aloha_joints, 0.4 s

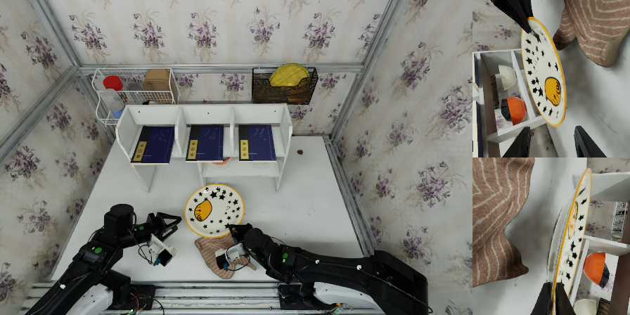R joints 63 61 16 16 20 -82, 189 -51 109, 68 59 -43, 29 32 90, 4. L joints -19 36 20 -18 35 110, 189 136 143, 47 -76 -46, -24 39 -89, 41. Camera -138 -65 864, 65 0 -76, 0 -100 0
[-0.338, 0.627, 0.351, -0.310, 0.608, 1.921, 0.46, 1.093, 1.067, 0.288, 0.276, 0.347, -1.430, 0.04]

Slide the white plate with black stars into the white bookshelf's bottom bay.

[-0.338, 0.627, 0.351, -0.310, 0.608, 1.921, 0.47, 1.089, 1.061, 0.297, 0.280, 0.340, -1.428, 0.00]
